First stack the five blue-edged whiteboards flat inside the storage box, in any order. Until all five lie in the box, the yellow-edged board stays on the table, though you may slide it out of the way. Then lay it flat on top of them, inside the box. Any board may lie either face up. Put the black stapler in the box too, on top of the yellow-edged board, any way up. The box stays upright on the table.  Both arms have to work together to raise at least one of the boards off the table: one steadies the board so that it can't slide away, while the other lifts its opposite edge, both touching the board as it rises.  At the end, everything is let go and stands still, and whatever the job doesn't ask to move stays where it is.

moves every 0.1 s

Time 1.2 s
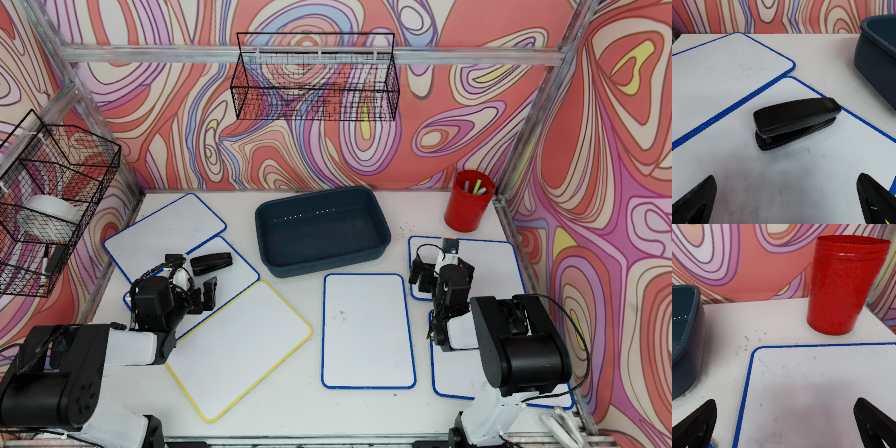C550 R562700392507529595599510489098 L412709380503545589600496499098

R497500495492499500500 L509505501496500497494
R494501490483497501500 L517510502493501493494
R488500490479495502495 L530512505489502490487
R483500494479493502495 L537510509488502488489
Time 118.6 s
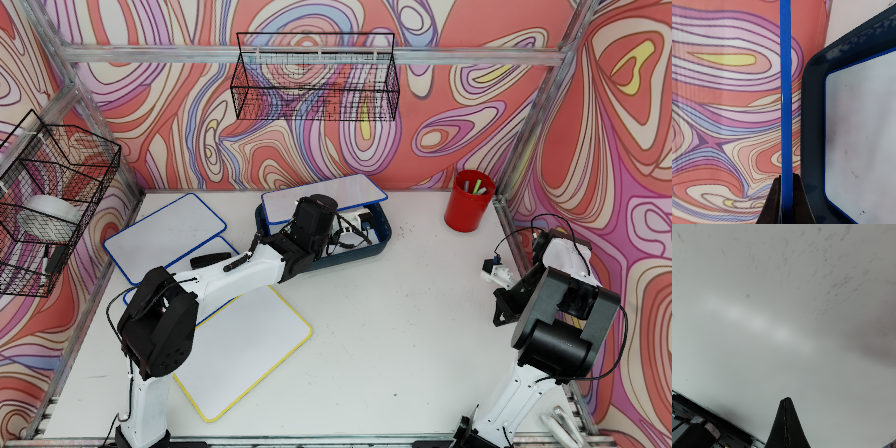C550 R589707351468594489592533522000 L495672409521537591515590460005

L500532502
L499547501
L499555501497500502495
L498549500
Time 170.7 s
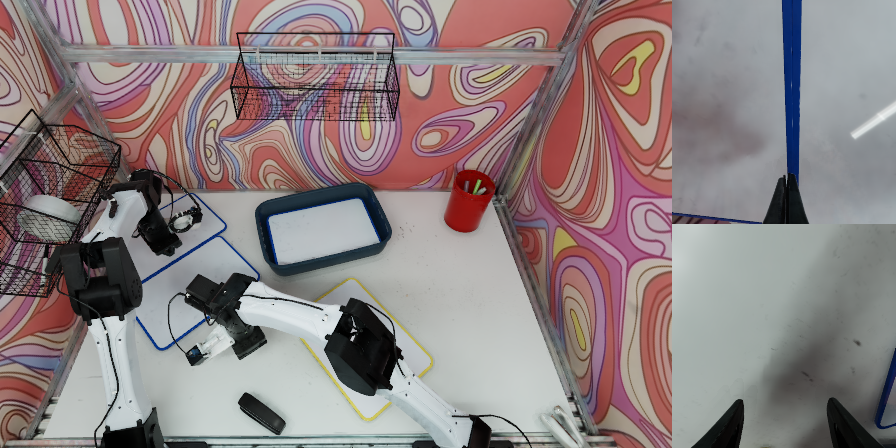C550 R446714343489598514447483583060 L387715403496599510569510429000

R486509501503497501500 L494518500497496502500
R489507501503498501500 L495515500498497502500
R493505501502498501500 L495513500498497502500
R493505502 L495513500498497502500
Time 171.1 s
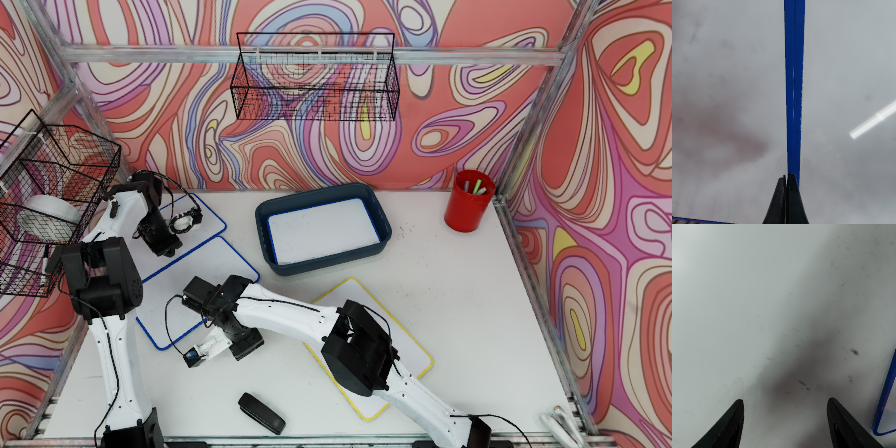C550 R445715343488598514446482582060 L386715403496600509570509429000

R493505502 L496513500498497502500
R493504502 L496513500498497502500
R494504501 L496512499498498502500
R495504501 L497509499
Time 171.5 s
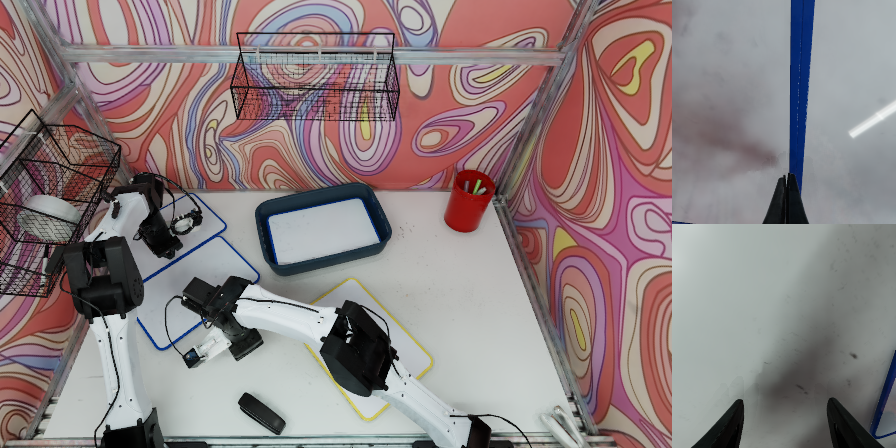C550 R444716343488598515445481581060 L386718403495600508571509430000

R496501501 L499504499
R498500501 L500502499
L501502498
L501502498
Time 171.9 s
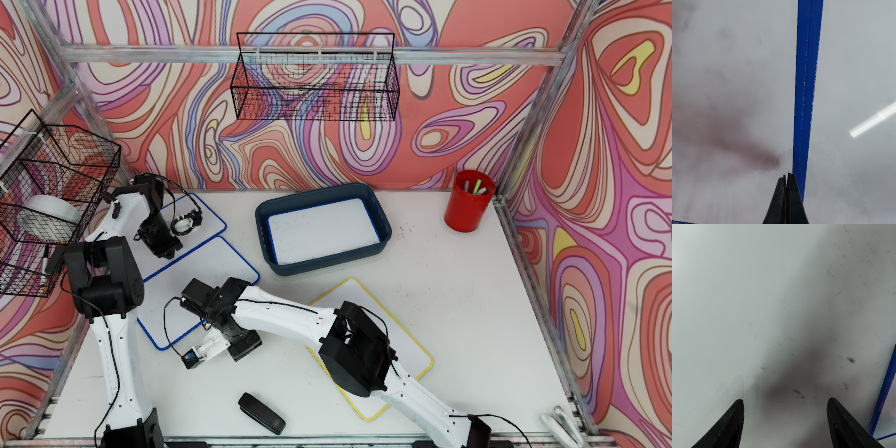C550 R443716344487598515445480581060 L385718403494599508571510431000

L501502498
L501502498
L501501498
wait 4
L500502500
L500505499
L500507500
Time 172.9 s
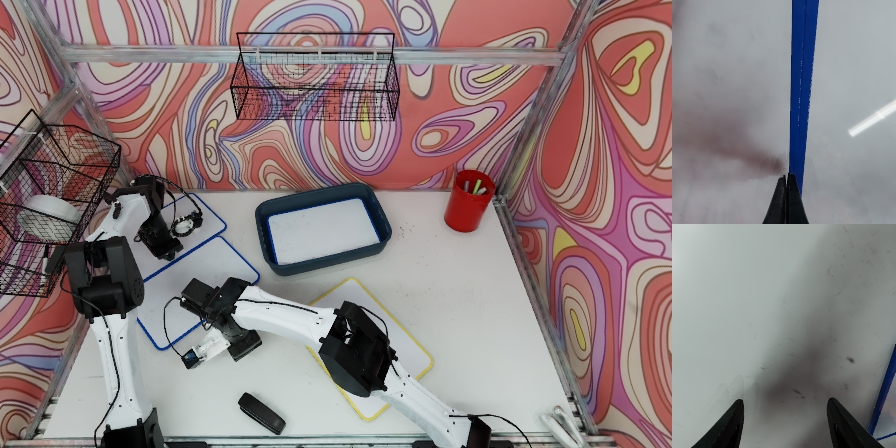C550 R443716344487598515445480581060 L385720402494600507572509431000

L500507501
L500505503
L500506502
L500506502
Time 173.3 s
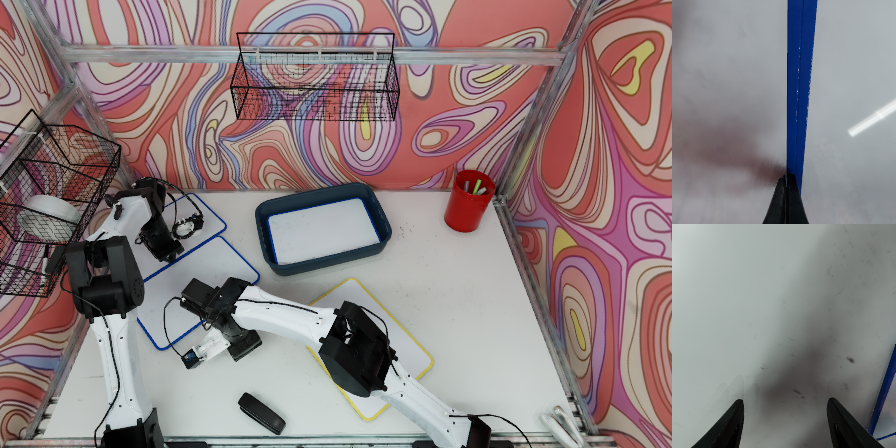C550 R443716344487598515445480581060 L385721402494600507572509431000

L500506502
L501504502
L502504501
L503504500
L505504498
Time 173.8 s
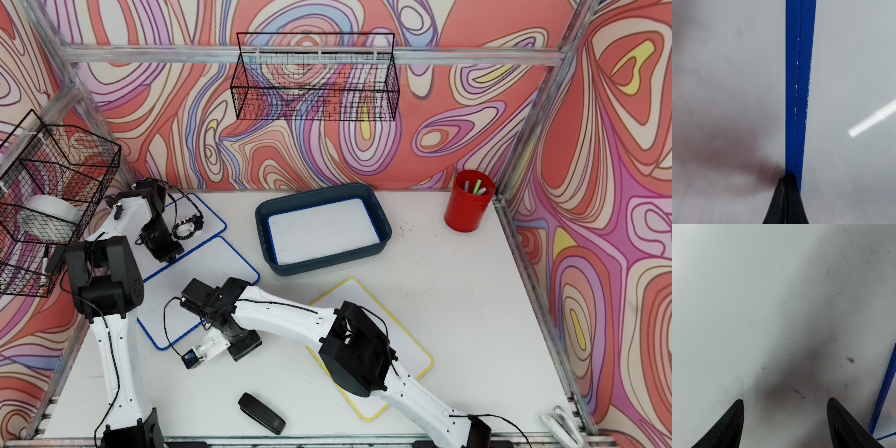C550 R443716344487598515445480581060 L385722402494600507572509431000

L506505497
L507505496
L507505494
L508506492
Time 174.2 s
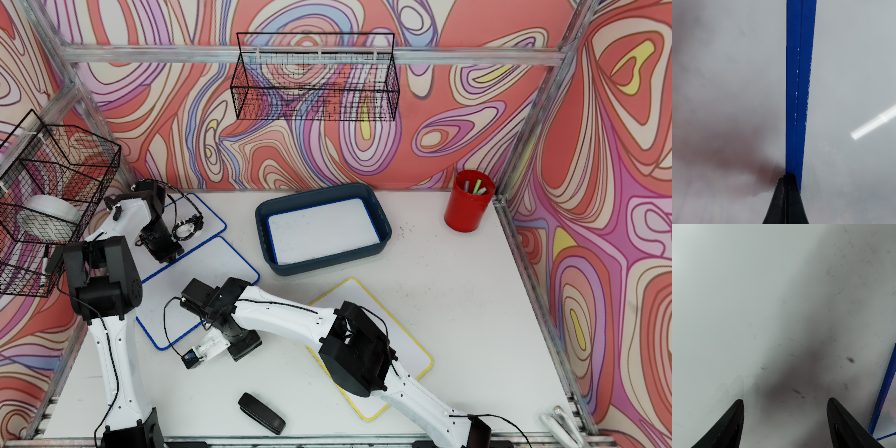C550 R443716344487598515445480581060 L385722402493599510572511431000

L510507490499499499500
L513508489
L516509485
L520510481496500498500
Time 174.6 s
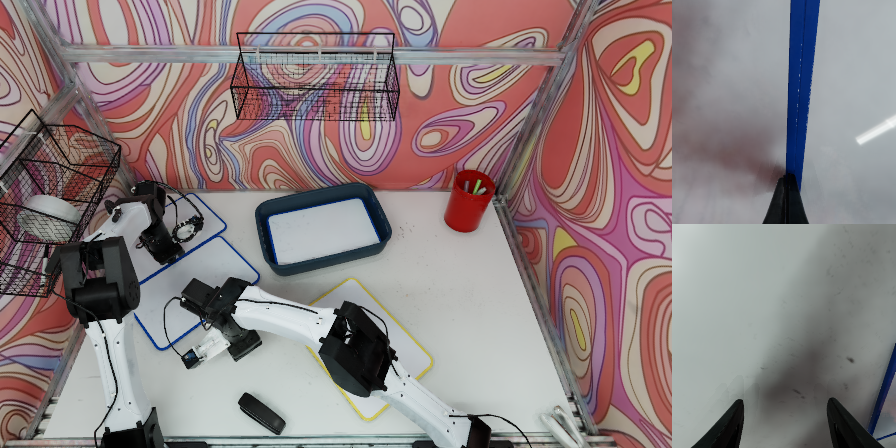C550 R443716344487598515445480581060 L386722401491599514572516433000

L526510475495500497500
L530509472494500497500
L537509465494500496500
L540504464495500496500
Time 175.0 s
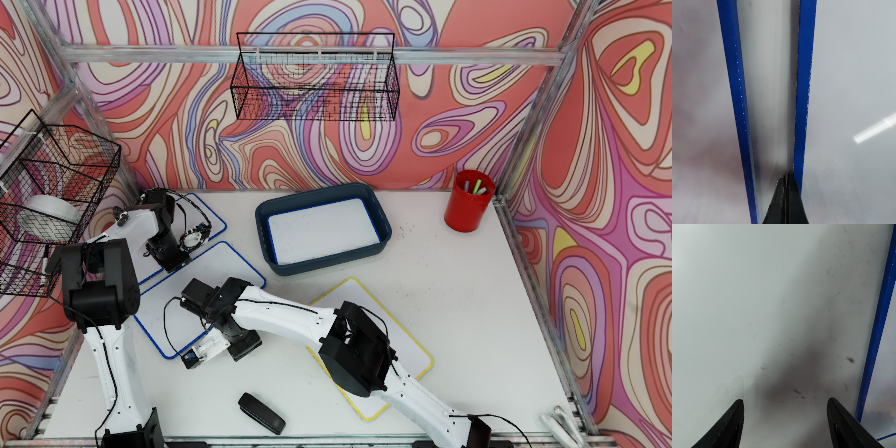C550 R443716344487598515445480581060 L391723395490599513572517433000

L543504459495500495500
L544504458495500495500
L538504464495500495500
L535504465495500495500
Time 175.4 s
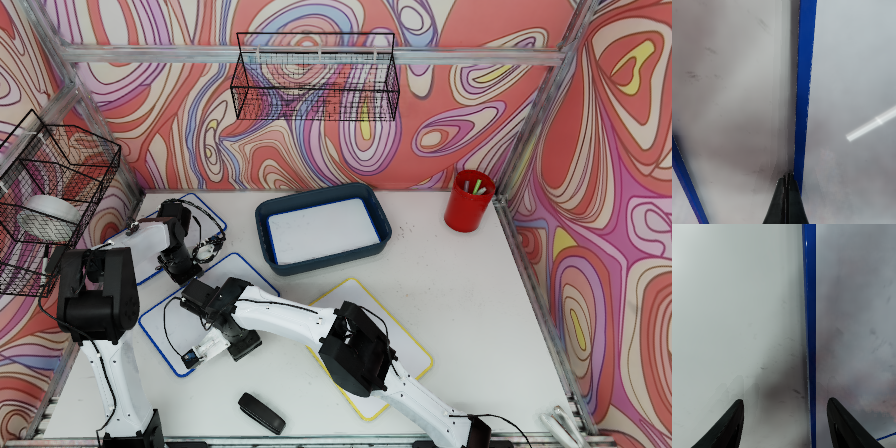C550 R443716344487598515445480581060 L401723386490599513572516432000

L534504466495500495500
L532504466494500495500
L531504467493501495500
L517502480494501495500
